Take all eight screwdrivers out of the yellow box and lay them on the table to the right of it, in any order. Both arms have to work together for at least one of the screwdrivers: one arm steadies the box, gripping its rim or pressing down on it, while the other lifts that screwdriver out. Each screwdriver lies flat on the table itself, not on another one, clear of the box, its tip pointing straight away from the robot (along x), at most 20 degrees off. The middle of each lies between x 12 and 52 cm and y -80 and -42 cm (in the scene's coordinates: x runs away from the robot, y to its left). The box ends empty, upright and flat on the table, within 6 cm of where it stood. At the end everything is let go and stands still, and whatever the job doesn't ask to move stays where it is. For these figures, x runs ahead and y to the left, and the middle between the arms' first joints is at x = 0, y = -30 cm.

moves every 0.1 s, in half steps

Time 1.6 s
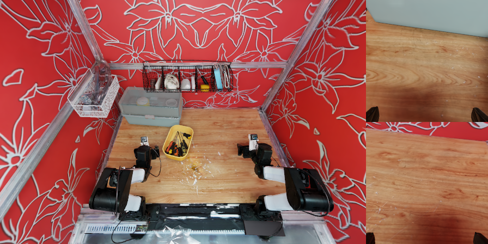C550 R599701375497545589600496505093 L444705374490550586599500511094

R471496494497490497460 L512482505492494494460
R441490490497482495460 L525462508483490489460
R425486487496478492461 L530444514483486486465
R418478486498476490482 L531436516482482485485
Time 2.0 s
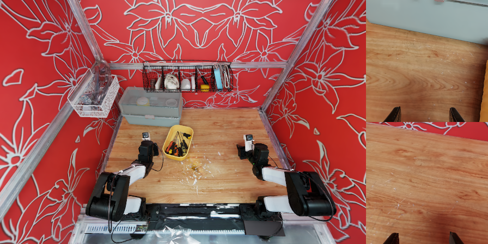C550 R590701374489547588599495515042 L449699377492554584599495513045

R421480486496476489490 L527460505473478485492
R421480486495476488500 L528474498466476485500
R418474491496476489500 L533478499466474485500
R417470493496476489500 L534486500465474486500
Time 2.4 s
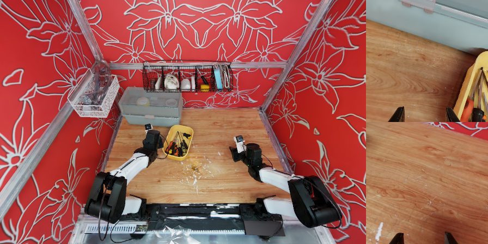C550 R576700370478551583595492530037 L457691380491564577597488521041

R417468493498476490500 L537496500466474487500
R418470491497476487500 L538500501466474487500
R417470490499476489500 L540498502469474487500
R417468490499476489500 L543496505469474487500
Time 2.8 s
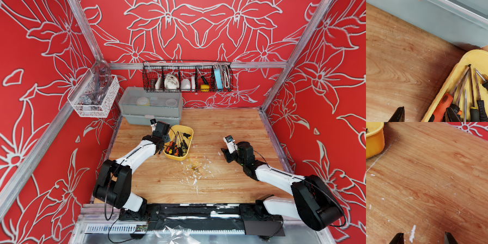C550 R562698367468555577589488545037 L466689383491575565594484531041

R417470490498476490500 L545498506472474487500
R417472490496476489500 L546502505472476487500
R417478490495476488500 L547506503470476486500
R415486489495474488500 L550506503470478486500
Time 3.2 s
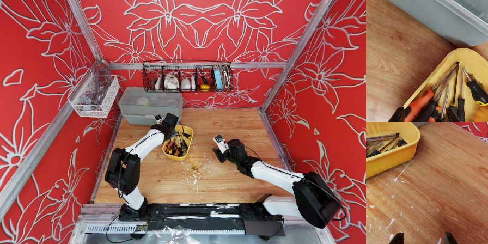C550 R547694365459558570580486558037 L475689387491583555589482542041

R414488488495474488500 L554506504469478484500
R414488488495474488500 L556506502469480484500
R409488487496474489500 L555508499468480486500
R409488487496474489500 L554510498466480485500
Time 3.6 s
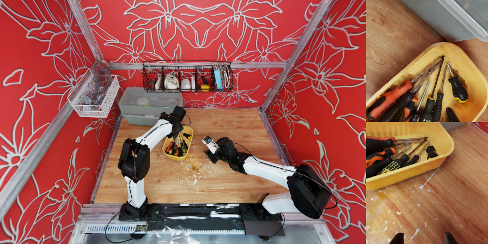C550 R535694363454563563571484568037 L484688390494589546584479551041

R411490485496472489500 L555510497466480485500
R411494485496472489500 L554512495466480485500
R409494484495472491500 L555510494465480486500
R408498482495470491500 L555510491465480486500
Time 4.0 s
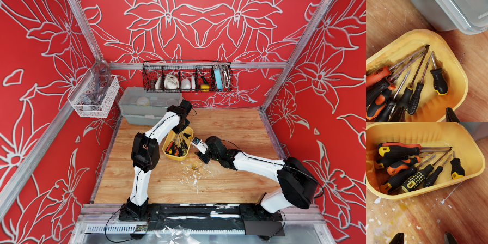C550 R519694360449567553559482579037 L496688395501594533576478561041

R405500480495470491500 L535512483471486491500
R406502478494468492500 L510514472477490499500
R409504478494470492500 L494512466482494503500
R435502482495476493500 L492506478489496504500
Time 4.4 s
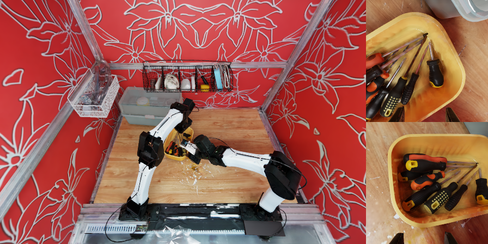C550 R506695358445571544546482587037 L499689394502597525572481566041

R444502482495480493500 L496504486493498502500
R452502483495482496500 L498502490493500502500
R449502486495482496500 L498500493
R453502487495482496500 L500502494
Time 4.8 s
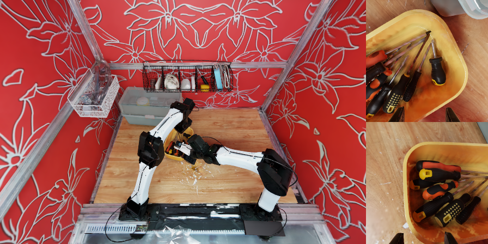C550 R499696357444574538539483590037 L499689393502597523572483567041

R461500488497484497500 L498506496
R465498489498486499500 L500506497
R468498489498488499500 L500506500
R468498489497488500500
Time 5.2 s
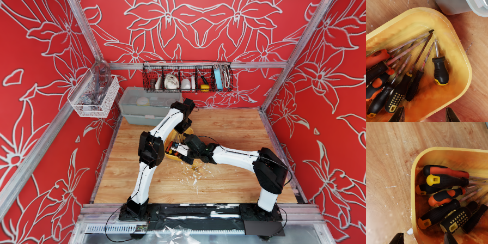C550 R496697356444575535535483592037 L499690392501598522572484567041

R466498490497488500500
R469498490497490500500
R474496491497492500500
R479496490497492500500
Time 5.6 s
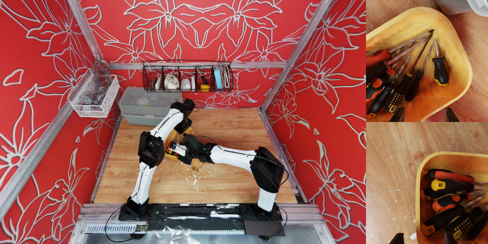C550 R493697355443576533532483593037 L499690392501598522572484567041

R484494494499494502500
R485494496
R485496496
R485494496
R487496494
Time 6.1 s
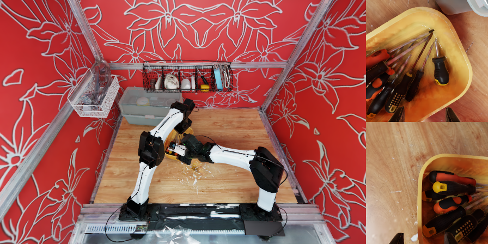C550 R492697355443575532531484594037 L499690392501598522572484567041

R491496495
R495498496
hold
hold
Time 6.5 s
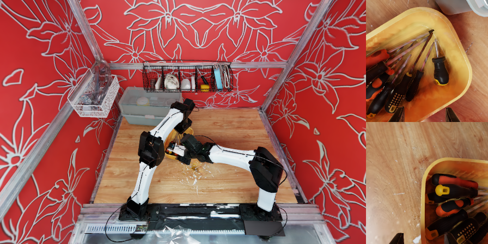C550 R491697355442575531530484594037 L499690392501598522572484567041

hold
R491518505 L513512519505488494494
R481536507 L523524535510476488494
R470548514 L531540547513466482500
R465546517 L533550548514462480500
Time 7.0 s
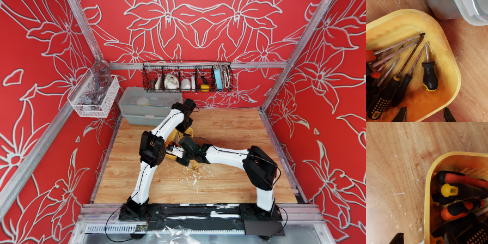C550 R489704355444578529529485595037 L502693397504596527564477573035

R469520518505500504500 L524542536510470485500
R472506521505500507500 L518546523506478490500
R476498519506500508500 L511546515504484493500
R479502516505502507500 L506548508502486494500
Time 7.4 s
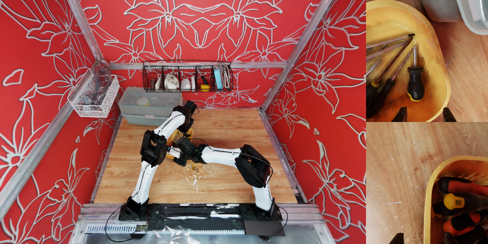C550 R486707357443577529529485595037 L505698401507595532555470578035

R484508513505502504500 L503546505501488496500
R487506510 L503536505503492497500
R487506510 L503526503
R488506511505502504500 L500518500
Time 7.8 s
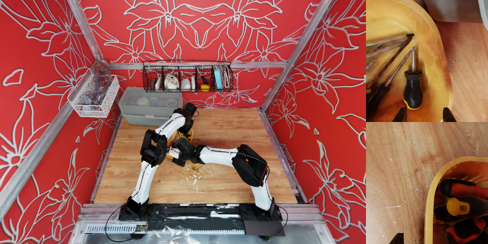C550 R485709357443577529528485595037 L505702402507594533551468580035

R488508511505502504500 L498514496
R491504511 L497514495
R494500510 L495514493
R494494510505502504463 L497510495
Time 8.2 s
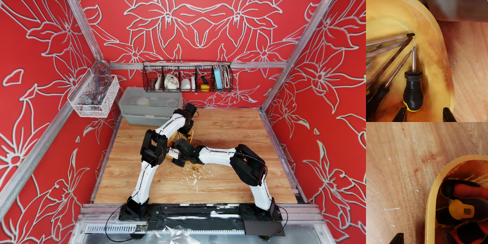C550 R484712357443577529528485595037 L505703402507594533551468580035

R495494509505502504463 L497506497
R496494507503502503484 L498502499
R499500504502504501495
R499498504502502501496
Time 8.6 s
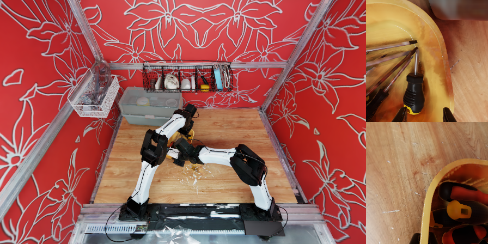C550 R483711358443576530528484595006 L506703402507594533551468580035

R499498504
R499494504
R499488504
R499488504
R499488504
R499488504
R499488504
R499490504
R499490504
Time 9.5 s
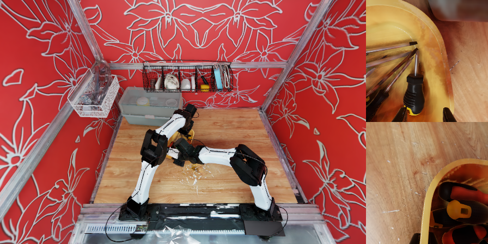C550 R483711358443577530528484595006 L505703402507594533551468580035

R499490504
R497490503
R497490503
R497490503
R497490503
R497492503
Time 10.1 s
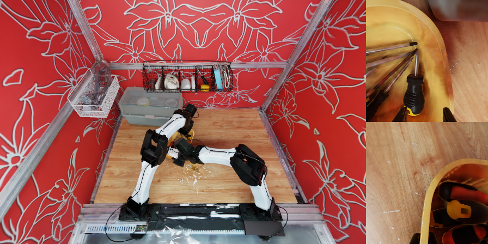C550 R483711358443577529528485595006 L505703402507594533551468580035

R497492500
R497492500
R497492500
R497492503
R499492502
R499494502
R497494500
R499494502
R499494502
R499494502
R499494502
R499494502
R499494502
R499494502502500501514 L507528495500506500500
R497494500502500501512 L515558492501512498500
R498488499506498515509 L515576492501512498500
R505494494506496524500 L514572499504510498500
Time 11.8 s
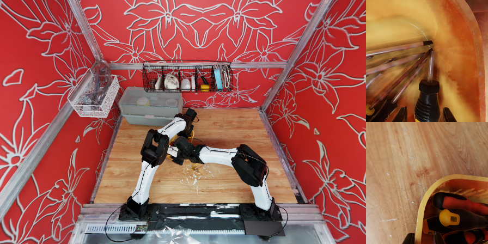C550 R481706359438571533529482594017 L505712399505595530553472580035

R512512489505496525500 L518550513508508494500
R510524488502494523500 L516542516508506494500
R506528490498496514500 L512540510504504495500
R506528490495496506500 L509538508503504497500
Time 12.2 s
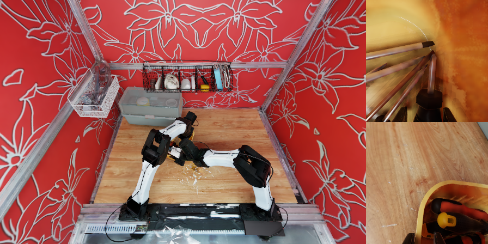C550 R481704359429561535530481594017 L506718400507594533554468578035

R509528489493498502500 L507532504
R513534488491498498500 L506528502
R517540486490498494484 L506526500
R520546485488498490484 L504530498
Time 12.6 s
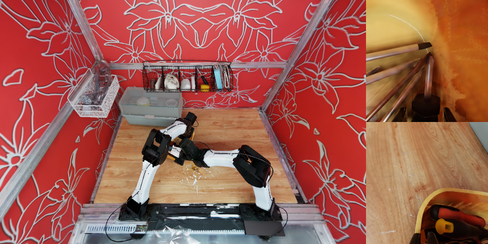C550 R480703359426558535530481594003 L507719401508594534553467578035

R518544484489500491495 L503528497498504499465
R516538487489500491500 L502530494497504500465
R515538489491500489500 L501528493497504500471
R515536489491500489500 L499528492496504502471
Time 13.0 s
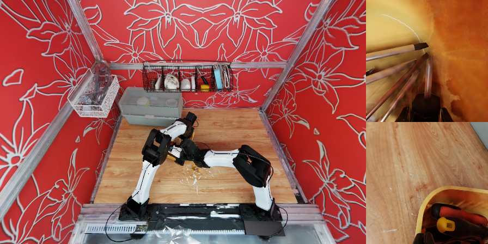C550 R480703359426557535530482594000 L507719402509593536553465577030

R515536489492500488500 L499528492494504500471
R515536489492500488500 L499500489494504500490
R513534488493500489500 L499472489494504500490
R512534489493500489500 L499444489494504500490
R512532489493500489500 L499420492
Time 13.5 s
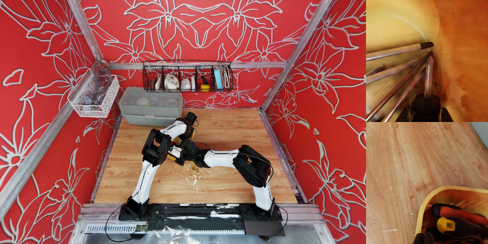C550 R480703359426557535530482594000 L506718400507594533554469578030

R512532492493500489500 L504418498
R512532492493500489500 L506414502
R512532492493500489500 L504418498
R512530492493500489500 L506416500504504495490
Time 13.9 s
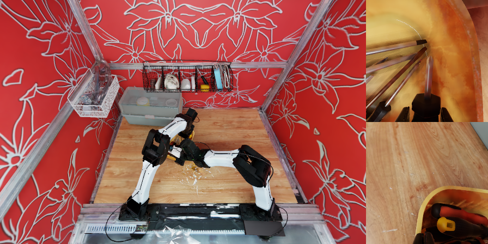C550 R480703359426557535530482594000 L506712400506595531554471579030

R512530492495500491500 L506416502505504494490
R511530491495500491500 L506422502507504495490
R511530491493500489500 L507426501507502495490
R512530492493500489500 L506428502508502494490
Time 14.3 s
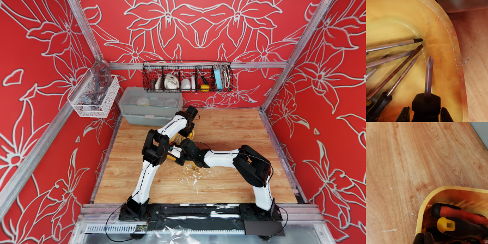C550 R480703359426557535530482594000 L506707400505595530555472579030

R512530492493500489500 L506430502508502494490
R512530492493500489500 L506430505508502494490
R512530492495500491500 L506426505509502492490
R512530492495500491500 L508432506509502492490
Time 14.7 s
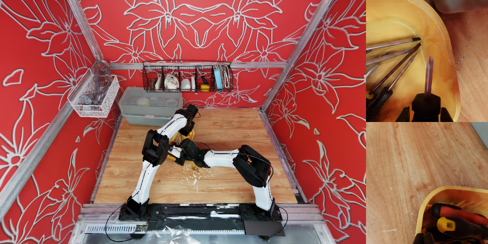C550 R480703359426557535530482594000 L506704400505595530555472579030

R512530492493500489500 L506442502508502494490
R511530491493500489500 L507444504508502494490
R511530491493500489500 L508444506509502492490
R512530492495500491500 L508446506509502492490
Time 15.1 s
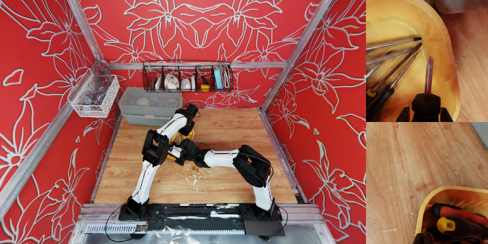C550 R480703359426557535530482594000 L506704400505595529555473579030

R512530492495500491500 L508448506509502492490
R512530492493500489500 L508450506509502492490
R512530492495500491500 L506456505508502494490
R512530492495500491500 L505472504507502495490
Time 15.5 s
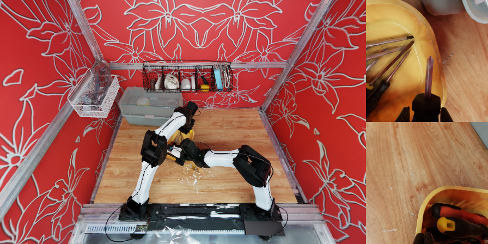C550 R480703359426557535530482594000 L507697401508594533554468578030

R512532492493500489500 L502494501
R511530491495500491500 L501510498
R512530492495500491500 L501516498
R512530492493500489500 L500516500
R512530492493500489500 L498514499
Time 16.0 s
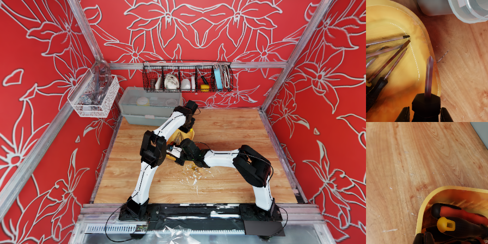C550 R480703359426557534530482594000 L507695401509593534554466577030

R511530491495500491500 L498514499
R511530491495500491500 L498512499
R512530492495500491500 L500508500
R512530492495500491500 L500506500
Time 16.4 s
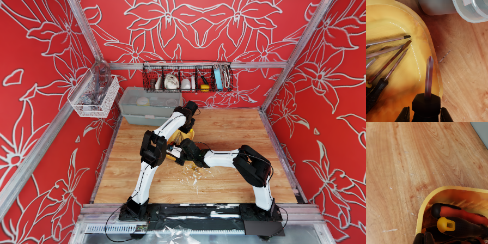C550 R480703359426557534530482594000 L507696401509594534554467577030

R512530492493500489500 L500506500
R512530492495500491500 L498506499
R512530492495500491500 L498506499
R512530492495500491500 L500506500
R512530492495500491500 L500506500
R512530492495500491500 L500504500
R512530492495500491500 L500504500
R512534492495500491500 L519498495
R511538491493500489500 L542492491
R511538491493500489500 L567486486498504499490
R512538492493500489500 L579482483498506499490
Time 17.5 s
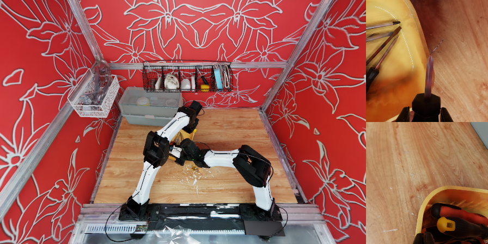C550 R480703359426557535530482594000 L513695400511593534556466575030

R512538492495500491500 L575484479498508499490
R512538492493500489500 L569486477498508499490
R512538492493500489500 L556492474497508500490
R512538492493500489500 L550494474497506500490
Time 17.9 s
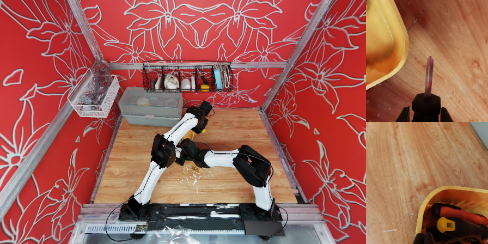C550 R480703359425557535530482594000 L528691397516592535562463569030

R520510488493500489500 L536500476497504500490
R529480488493500489500 L525502479497502500490
R533464486493500489500 L516504484498500499490
R553462484495506493500 L512502489498500499490
